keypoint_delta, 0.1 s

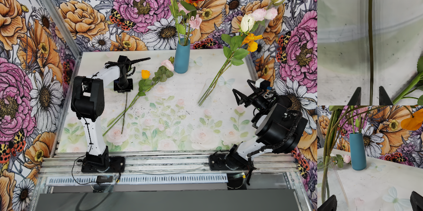R 384 702 483, -54 0 84, 84 1 54, 95. L -209 850 563, -2 99 15, 100 0 9, 24. Camera 888, -2 88 48, 100 2 0

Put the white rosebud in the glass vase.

R500500500504500503496500498 L500512501497500503506501504
